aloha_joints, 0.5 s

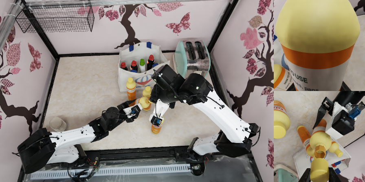R joints 51 80 106 -87 0 -111, 180 -84 331, 30 38 -88, 24 86 45, 27. L joints -57 72 27 31 -8 27, 229 -11 184, 64 -73 -24, -73 -48 -48, 46. Camera -136 -8 962, 50 -1 -87, -4 -100 -2
[-0.993, 1.262, 0.477, 0.546, -0.145, 0.474, 0.51, 0.884, 1.390, 1.846, -1.522, 0.002, -1.941, 0.30]

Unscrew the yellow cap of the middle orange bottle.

[-0.972, 1.259, 0.453, 0.580, -0.121, 0.424, 0.03, 0.876, 1.362, 1.818, -1.446, -0.025, -1.871, 0.00]
